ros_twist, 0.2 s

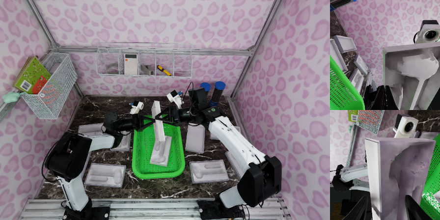R 304 -38 323, 10 93 -34, 35 -36 -87, 53. L 347 -3 251, 5 -99 11, -34 9 94, 1. Camera -109 -32 876, 64 -4 -77, -5 -100 1

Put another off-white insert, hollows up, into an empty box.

right_twist: {linear: {x: 0.000, y: 0.000, z: 0.000}, angular: {x: 0.00, y: 0.00, z: 0.00}}
right_gripper: {position: 0.054}
left_twist: {linear: {x: 0.000, y: 0.000, z: 0.000}, angular: {x: 0.00, y: 0.00, z: 0.00}}
left_gripper: {position: 0.000}
